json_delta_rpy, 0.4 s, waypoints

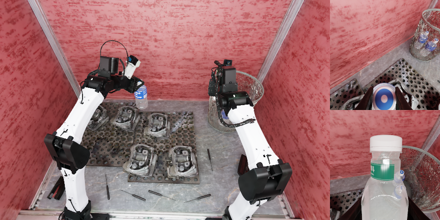R 482 -268 373, 87 -19 -45, -19 -98 5, 53. L 516 102 354, 66 -56 -50, -63 -78 4, 29. Camera -134 -41 882, 67 2 -74, 3 -100 0

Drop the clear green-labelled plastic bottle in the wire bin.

{"right": {"position": {"x": 64.0, "y": -84.5, "z": -2.8}, "rotation": {"roll": 0.7, "pitch": -5.6, "yaw": 2.7}, "grip": 0.44}, "left": {"position": {"x": -75.7, "y": -89.4, "z": 6.0}, "rotation": {"roll": -0.9, "pitch": -4.0, "yaw": -18.6}, "grip": 0.15}}
